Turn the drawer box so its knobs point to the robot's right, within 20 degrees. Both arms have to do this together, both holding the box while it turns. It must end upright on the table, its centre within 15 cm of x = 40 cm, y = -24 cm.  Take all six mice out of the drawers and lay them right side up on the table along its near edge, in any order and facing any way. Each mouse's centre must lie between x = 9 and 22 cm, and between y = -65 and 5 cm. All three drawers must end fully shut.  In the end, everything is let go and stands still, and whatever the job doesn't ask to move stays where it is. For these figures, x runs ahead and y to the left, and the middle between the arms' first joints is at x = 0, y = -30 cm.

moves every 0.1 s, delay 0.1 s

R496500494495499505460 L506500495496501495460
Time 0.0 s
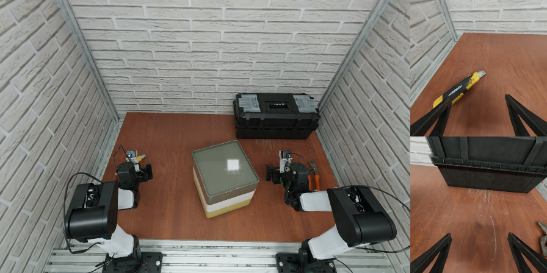C551 R586703375498548588599492507091 L426704376486547587599504514092

R492500488490497509460 L512500490491503490460
R477492479483493527460 L535493481488507472460
R462483474479489543478 L556484475486511455477
R458474473478488552488 L566475476487514446487
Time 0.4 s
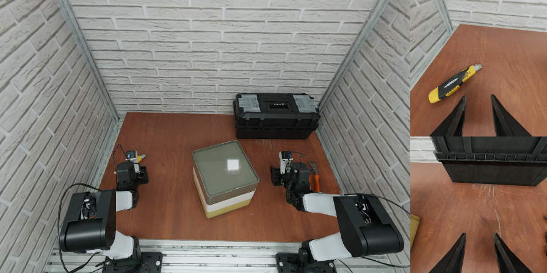C551 R582701371485555582599511511032 L432702371498556583598487511032

R457473472478486554500 L570472476487515444500
R458471472478485553500 L569467478489516445500
R459465474480485553500 L567460480492517446500
R461457477484484552500 L566452482495518447500
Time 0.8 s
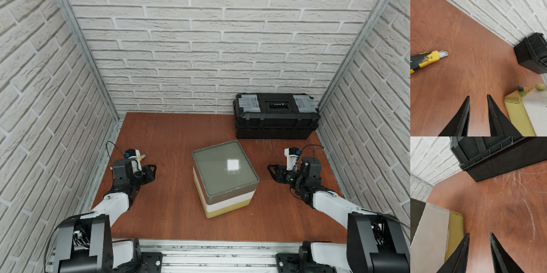C551 R573693365450552570580559513031 L451694365538554576580440503030

R463450479487484551500 L564447484496518447500
R466448479488483550500 L563443483498518448500
R467446479489483549500 L561442480499519448500
R468449475488482548500 L558442478499517447500
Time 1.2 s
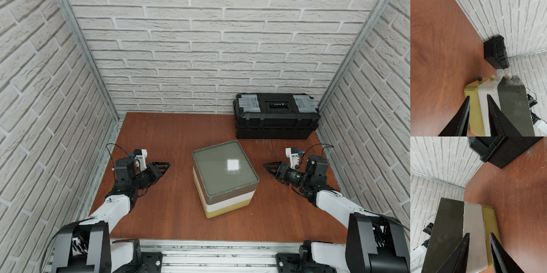C551 R563681360423528558540591510031 L469683360569531565540409500030

R469454471487482546500 L554439479500516447500
R473473479490488533500 L544463487499511464500
R476487486494494520500 L535483494500507481500
R484489492499497511500 L520488498503503491500
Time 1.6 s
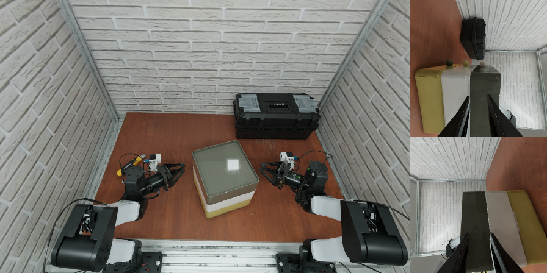C551 R555677354412506547504600496031 L485677355585507553504400507030

R493489497502500505500 L507489502505500496500
R499488501504501503500 L499488503505498497500
R499493501503501501500 L499491502504499498500
R499495501 L499494501503499499500
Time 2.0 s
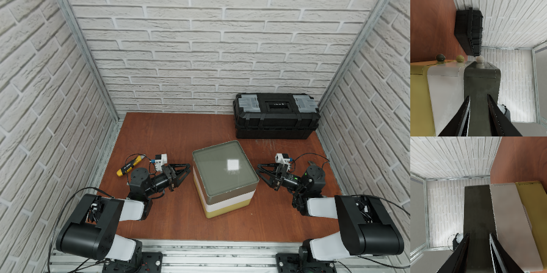C551 R554675354411501546500600497031 L487676355585504552501400505030

R499497501 L499495501
R499498500 L499496501
L500497500
hold
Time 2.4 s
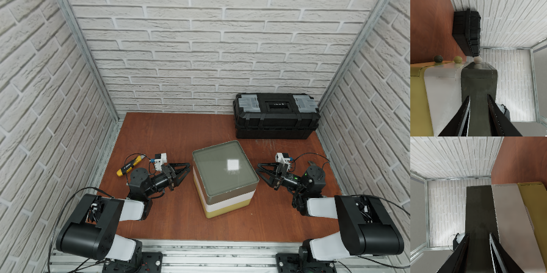C551 R553675354411501546500600498031 L487675355585502553501400503030

hold
hold
hold
R494498502 L504498505
R487496504 L509496511
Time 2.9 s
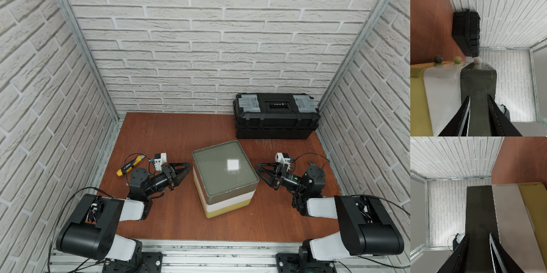C551 R553675354411501546500600498031 L487675355585502553501400503030

R482495503 L514495514
R482495503 L519495515
R488495501500504500500 L517497516
R494495498500506500500 L513500519499500500500
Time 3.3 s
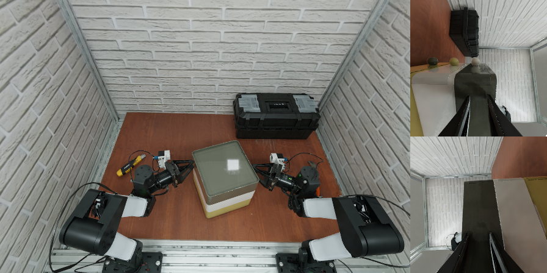C551 R548674354412501547500600498031 L491674359584501554500400502030

R495496491500506500500 L511500522499502500500
R494499485500505500500 L512499522499504500500
R491500482499505500500 L513498521500507500500
R488501479499504500500 L513498520500510500500
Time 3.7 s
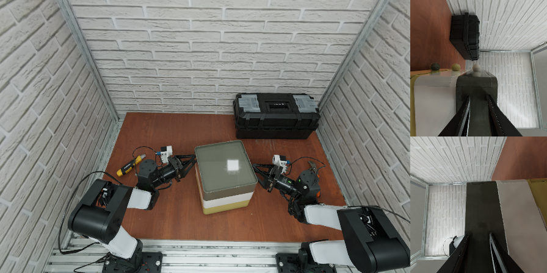C551 R548673352418501557500600499031 L493674366584502555500400502030

R483501478499503500500 L514499520500512500500
R481502478 L514499518499514500500
R477502480 L515500517499516500500
R475503482 L515500515499518501500
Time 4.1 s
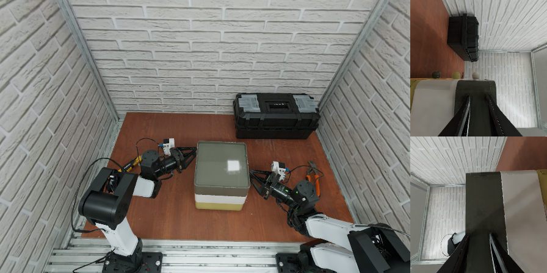C551 R543673345420500560500600500031 L494673376586501551500400502030

R470503485498504499500 L515501515499518501500
R468504487498508499500 L514502513498519501500
R467504492498511499500 L514503512498520501500
R469505500498514498500 L513505512498520501500
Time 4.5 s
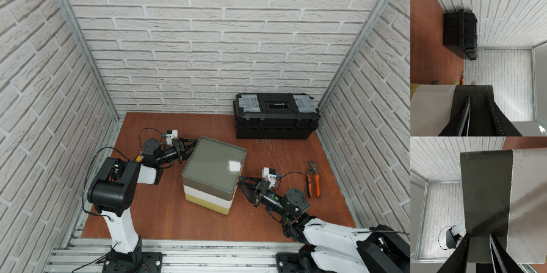C551 R531673337420500560499600499031 L496672384591500541500400501030

R469504509499515498500 L511506512497520501500
R467500514500515498500 L509506513497520501500
R467497518501514499500 L508506512497520501500
R468495520501514500500 L507507512497520501500
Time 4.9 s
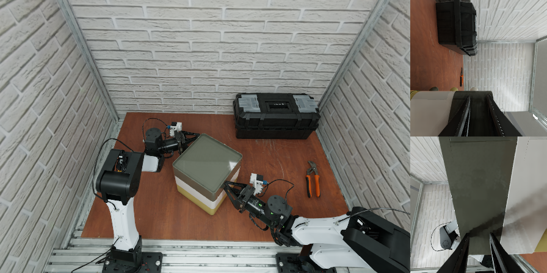C551 R518675336425503566502600498031 L497672392596499529499400500030

R470495522501513500500 L506508510496519501500
R471495523502512500500 L505508510496519501500
R475495523501510500500 L505508508496516501500
R477496523501509500500 L505508506495513501500
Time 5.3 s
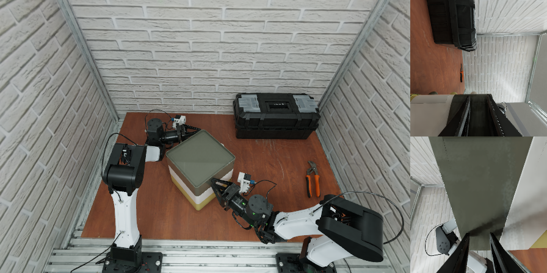C551 R507675340430503571502600498031 L498672399599499516499400499030

R486497518501507500500 L504508500495510501500
R493498514501505499500 L504508496495508501500
R508498509 L495508497496505501500
R519498506501501499500 L484507498496503501500
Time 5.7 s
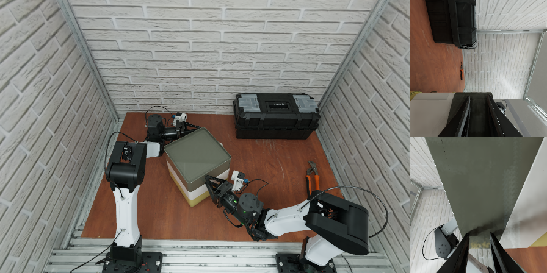C551 R504675342432502573501600498031 L497672400599500513500400500030

R541498516501496499500 L460507488497497501500
R556498523501489499500 L440506479497492500500
R559497534501480499500 L429502462499487500500
R549500535500472499500 L431488452504486500500
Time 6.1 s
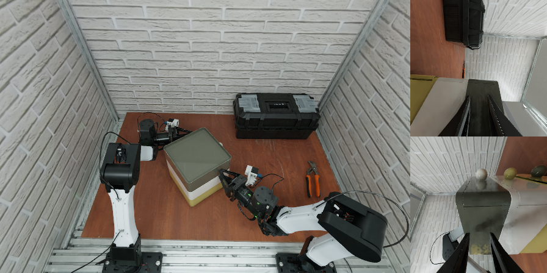C551 R525673353434500575500600499031 L481679395598502522500400510030

R538504533499464498500 L438480445507487501500
R530504529499459498500 L442480443508488501500
R506502529500458499500 L460486442507486502500
R487501528500459499500 L478492440505484502500
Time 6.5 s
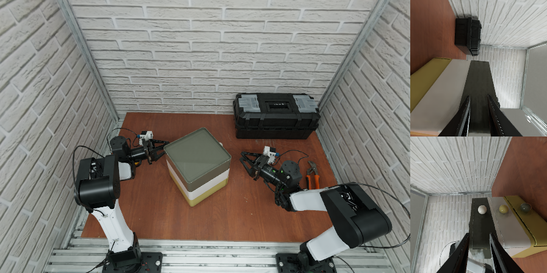C551 R543673372420501560500600498031 L460675377591501541498400507030

R466502522500464499500 L506493445504485502500
R460503519499471499500 L523492455505484502500
R467505514498480499500 L523493471505486502500
R471507511497485499500 L520495481503487501500
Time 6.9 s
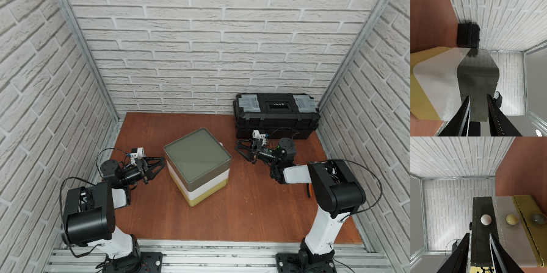C551 R532672382406499535499600500031 L465674357586501552499400504030

R484508505497490499500 L507496496502489501500
R493507503497494499500 L501499502500492500500
R498506500498496499500 L497501505499495500500
R499505501498497499500 L498503503498498500500
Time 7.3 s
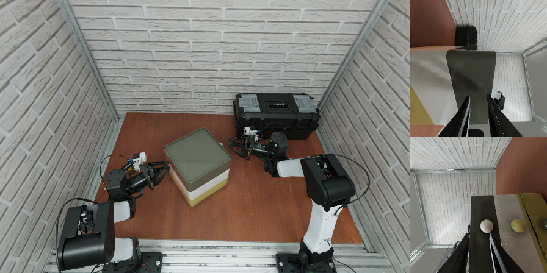C551 R528673383404500529499600499031 L467672356581500559500400501030

R499505501498498499500 L500503501
R499504502 L501503501
R499504502 L501503501
R500503501 L501502500
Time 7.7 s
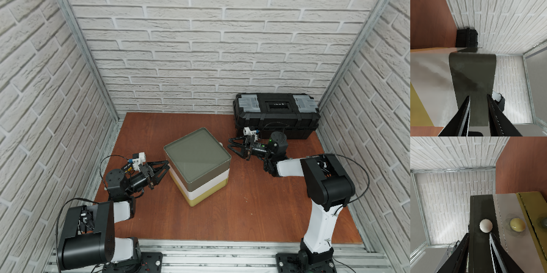C551 R528673383404500528500600497031 L467673356580501559500400502030

R500503500
hold
hold
hold
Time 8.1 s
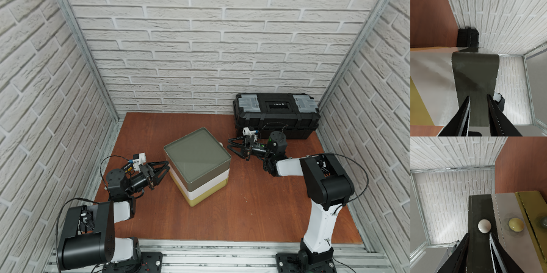C551 R528674383404501527500600497031 L467673356580502559499400503030

hold
R498500496501502500500 L499499504
R496500492501503500500 L497499507
R489501481501507500500 L497499514501501500500
R484498472501511500500 L497498521501502500500
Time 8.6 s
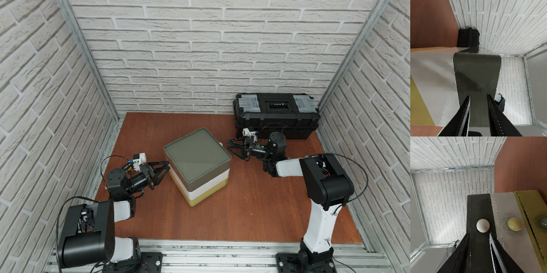C551 R527677381404503528501600494031 L467674358580502559499400505030

R483490475503510501500 L501496519502502500500
R486481486506509502500 L505494513503502500500
R497480497507509502500 L508494512504502500500
R500485493505508502500 L509495518503503500500
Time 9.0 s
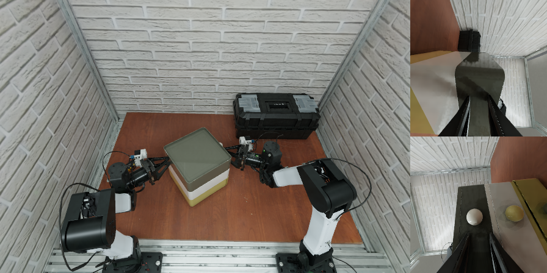C551 R522678375407505535502600493031 L467675363581503559499400505030

R504486489505508502500 L510495526503504500500
R504486486505508502500 L510495529502504500500
R501486482504508502500 L510496529502505500500
R499486479504507502500 L510496529502505500500
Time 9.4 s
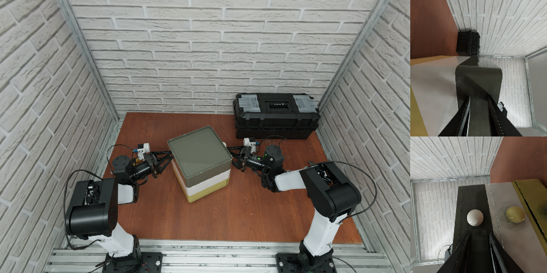C551 R525678374411505546503600494031 L469674371582502557500400504030

R495486477504507502500 L510497530501506500500
R491486475504507502500 L511499530500507500500
R487486474504507502500 L512500528500509500500
R484486474504507503500 L513501525499511499500
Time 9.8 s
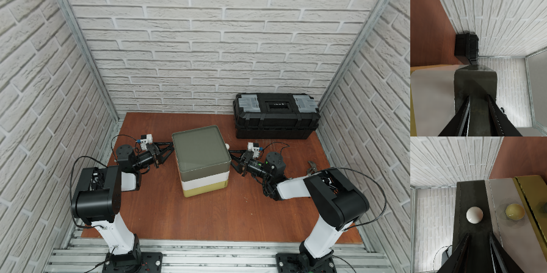C551 R526678370418506556503600494031 L469673383584501555500400502030

R482485476505505503500 L513502520499512499500
R481485478505504503500 L514503517499513499500
R481485481504502503500 L514503511498514500500
R482485482504501503500 L515503508498514500500
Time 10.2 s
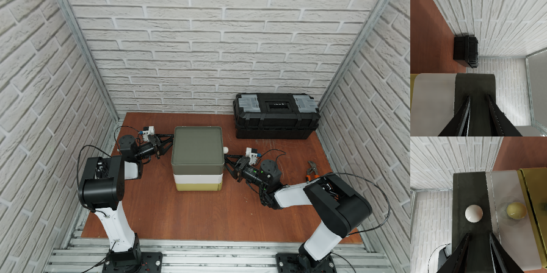C551 R521678366422507563504600494031 L470673392586500551500400501030

R486485485504500503500 L514503500498512500500
R491486487504499503500 L514503494498511500500
R501486488504498503500 L508504491499510499500
R509486488504497503500 L501504491499510499500
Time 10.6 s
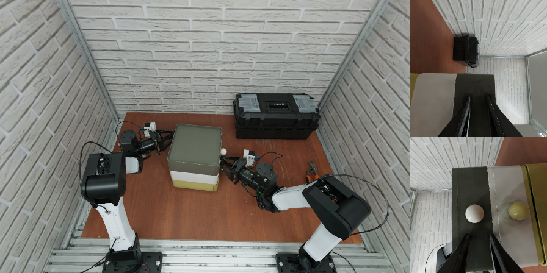C551 R519678365424507564504600495031 L470673395587501549500400502030

R520487491516489495500 L486504492499510499500
R530487498528484487500 L471503493499509500500
R527489505541477479500 L466502496499506500500
R514492502548470473500 L466502500499503500500
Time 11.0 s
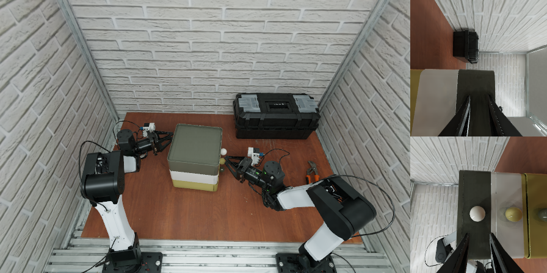C551 R528677367419505558514598511031 L464673393590501543500400502030

R500495500553465469500 L481504499499503499500
R497501498553463466500 L493506498498504499500
R500508498553464465500 L497505498498503499500
R504514499551465464500 L497503499
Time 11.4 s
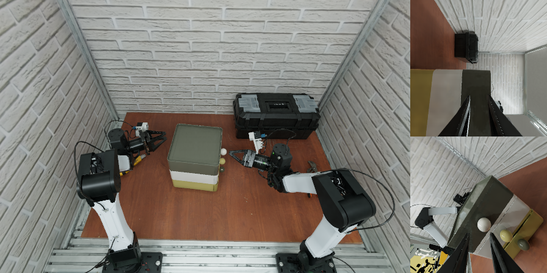C551 R529672372406509533530569566031 L460673393591501541500400502030

R503519496548466464500 L497502500
R500523494547466463500 L496502501
R498523490540470467500 L496502501
R496521487535473471500 L496501501
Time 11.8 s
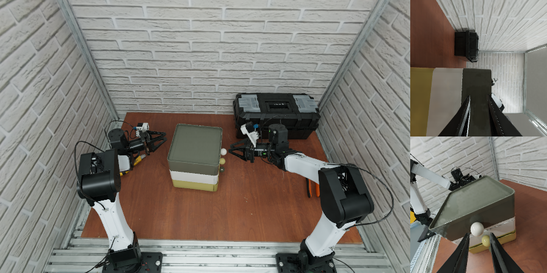C551 R528673376405527517524525594031 L460674393591501540499400503030

R499520483523480478500 L498500501
R501520482511488486500
R502519482501494492500
R502513488498497495500
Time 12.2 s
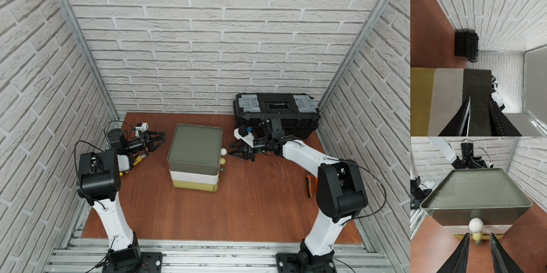C551 R528675374409539510511500599031 L459674393591500541499400503030

R501509491497499497500
R500507493497499498500
R500505495497500499500
R500504496497500499500
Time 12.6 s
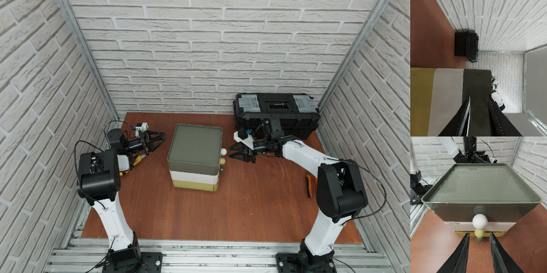C551 R528677373409541508509500600031 L459674393591500541499400503030

R500503497
R500501498
hold
hold
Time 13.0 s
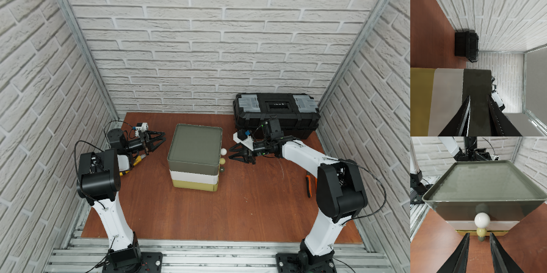C551 R528678372410542508509502600031 L459674393591500541499400503030

hold
hold
R496496504501502502529
R492494508501503503529
R483491512503505506516
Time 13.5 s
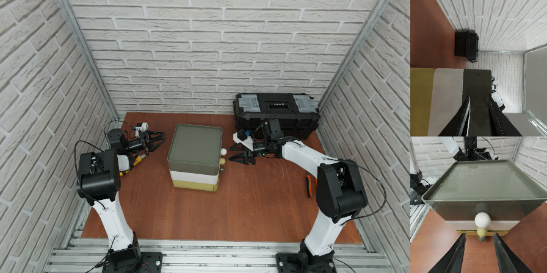C551 R528678372410542508510503599059 L459674393591500541499400503030

R477487517504506508500
R479493510503504507500
R484498505501501505500
R492501504
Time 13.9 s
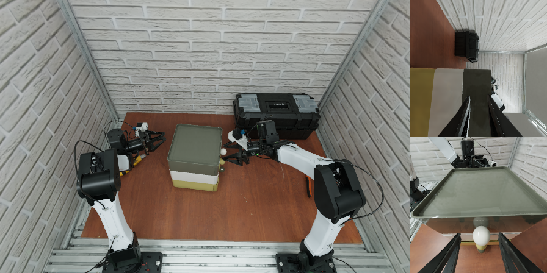C551 R521677373408537511512502599060 L459674393591500541499400503030

R496502504
R498500504
R499499503
R499499503
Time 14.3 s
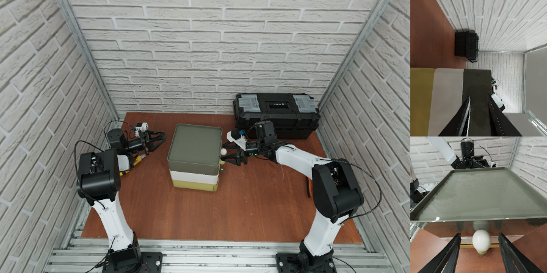C551 R521677374407536511513503599060 L459674393591500541499400503030

R499500503
R499500503
hold
hold
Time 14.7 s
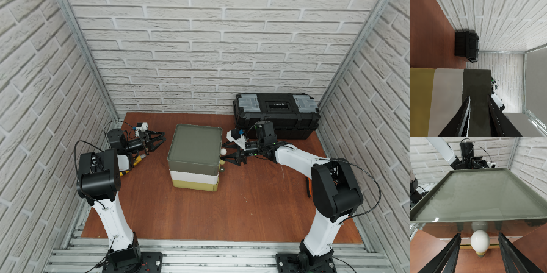C551 R520677374407536511513503599060 L459674393591500541499400503030

hold
hold
R499499500500499500460
R498499499500499500460
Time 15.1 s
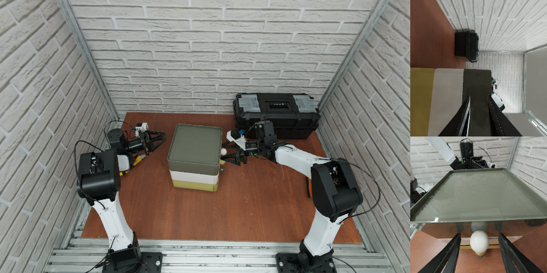C551 R520677375407536511513502599042 L459674393591500541499400503030

R498499499500499500469
R498499499501498500483
R506499495500497500483
R514499491500496500483
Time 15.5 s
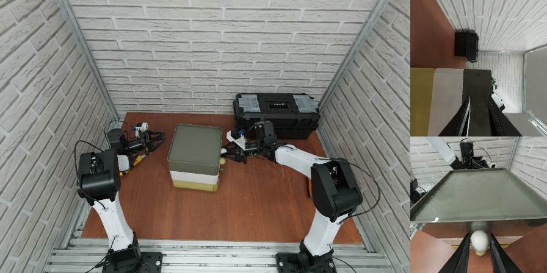C551 R520677374407536511513503599029 L459674393591500541499400503030

R532499486500495501490
R547499479499493501490
R558499476499494502490
R561498474499494502490
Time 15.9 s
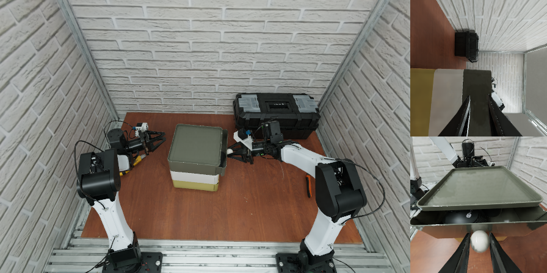C551 R532678373407535510511503599029 L459674393591500541499400503030

R560497473499495502490
R558495472499495502490
R552495474499495501490
R545494478500495501490
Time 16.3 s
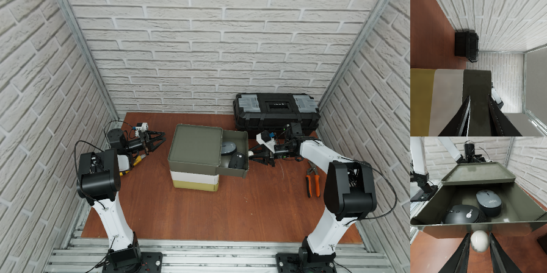C551 R553678370407535511512503599029 L459674393591500541499400503030

R533495488501497500490
R524496497501500500490
R512495499
R506495499
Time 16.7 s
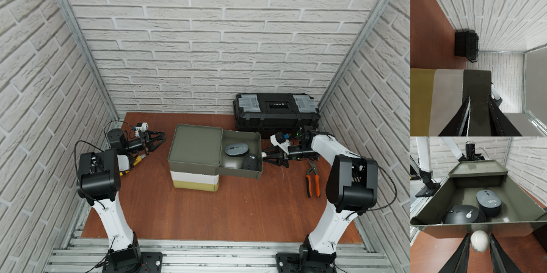C551 R561678370407535510512503599029 L459674393591500541499400503030

R504495498
R503495498
R503495498
R503495498
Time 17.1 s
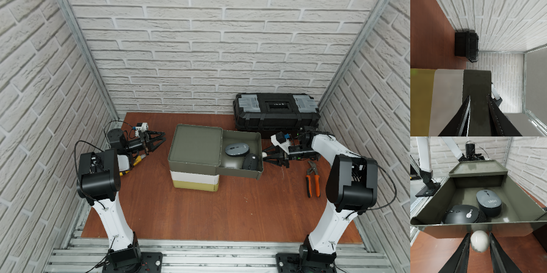C551 R561678369407535510512503599029 L459674393591500541499400503030

R502495498
R501496498
R500496499
R499496499
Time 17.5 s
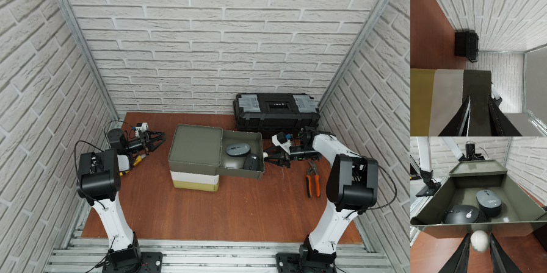C551 R562678369407535510512503599029 L459674393591500541499400503030

R499496500
R500496500
R500496500
R500497500
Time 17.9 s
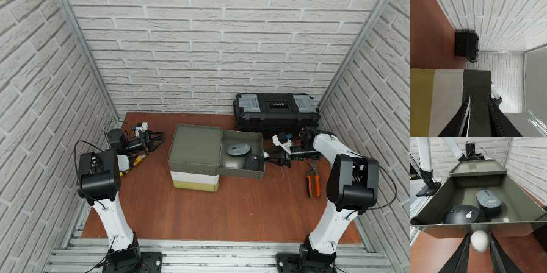C551 R563677369407535510512503599029 L459674393591500541499400503030

R499497500
R499497500
R499497500
R499498500
R499498500
R499498500
R500498500
R500498500
R499498500
R499498501501500500540
R499498501501500500540
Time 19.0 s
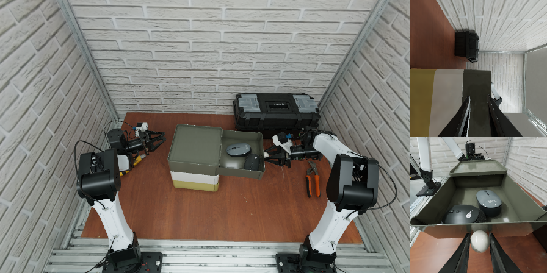C551 R563677369407535511512502599039 L459674393591500541499400503030

R499498500500500500540
R499503498498500500516
R502502494496499499509
R505498491495498498500
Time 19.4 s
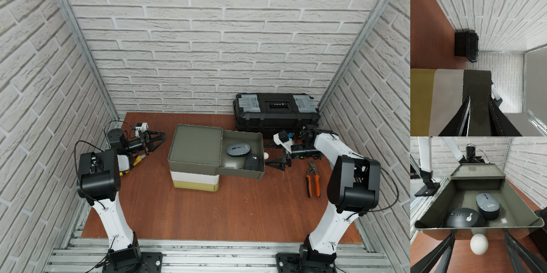C551 R563675369407534511512499599081 L459674393591500541499400503030

R509480485490496489500
R514465481486494479500
R507466494494496462500
R500476505502499450500
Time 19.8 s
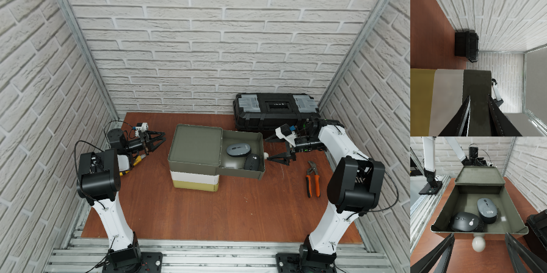C551 R565660370412547510507494600081 L459674393591500541499400503030

R477503512501500446500
R463521520499503446500
R458539524499505452500
R461552530500506457500
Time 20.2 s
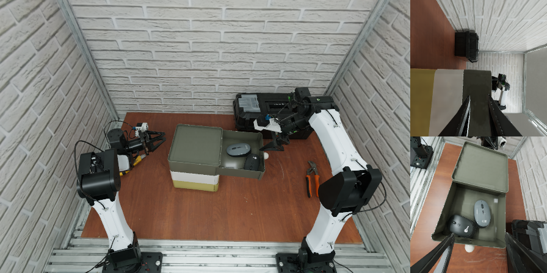C551 R547653373440579511491480598081 L459674393591500541499400503030

R474554522496504471500
R484544515494501484500
R498530509494502491500
R506521509496504494500
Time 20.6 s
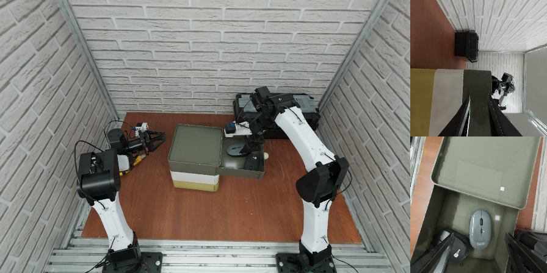C551 R536663375455589506484485598081 L459674393591500541499400503030

R507518507497504494500
R508518507497504494500
R508518507497504494500
R508518507497504494500
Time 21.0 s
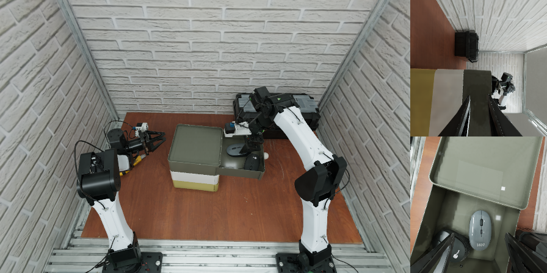C551 R536663375455589506484485598081 L459674393591500541499400503030

R506517506497503495500
R505514505498503496500
R504509503499502497500
R502503502
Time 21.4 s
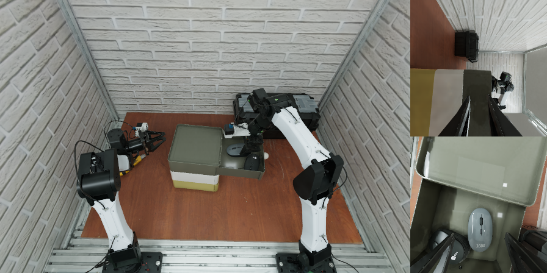C551 R537668376460591505486489598081 L459674393591500541499400503030

hold
hold
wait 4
R497503506501501502500
R495507512503503502500
